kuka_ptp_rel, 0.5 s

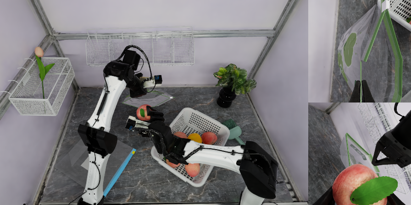R joints 60 103 69 21 36 -52, 347 94 241, 91 38 -17, 33 -41 85, 70. L joints -20 131 154 -84 12 65, 470 101 259, 37 -37 -85, -93 -11 -36, 1. Camera -113 62 872, 64 -1 -77, -1 -100 0

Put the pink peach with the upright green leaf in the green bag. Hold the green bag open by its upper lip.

R: PTP_REL {A1 0.00, A2 0.06, A3 0.01, A4 0.04, A5 0.00, A6 0.00}
R: GRIP(56.6)
L: PTP_REL {A1 0.02, A2 -0.31, A3 -0.60, A4 0.26, A5 0.00, A6 0.02}
L: GRIP(0.0)
